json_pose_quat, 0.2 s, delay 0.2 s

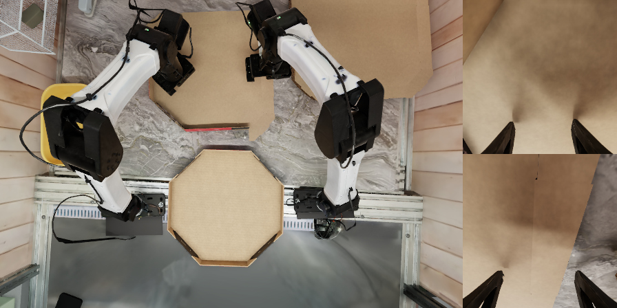R 392 -121 23, -6 2 -100, 9 -100 -2, 79. L 385 146 22, 1 0 -100, 71 -70 1, 59. Camera 139 -13 739, 2 0 -100, -3 -100 0
{"right": {"position": [0.392, -0.121, 0.023], "rotation": [0.011, -0.999, -0.043, 0.031], "gripper": 0.079}, "left": {"position": [0.385, 0.146, 0.022], "rotation": [0.004, 0.922, 0.387, 0.006], "gripper": 0.059}}

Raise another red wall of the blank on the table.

{"right": {"position": [0.401, -0.125, 0.017], "rotation": [0.019, -1.000, -0.009, 0.006], "gripper": 0.080}, "left": {"position": [0.380, 0.144, 0.010], "rotation": [0.001, 0.924, 0.383, -0.002], "gripper": 0.060}}
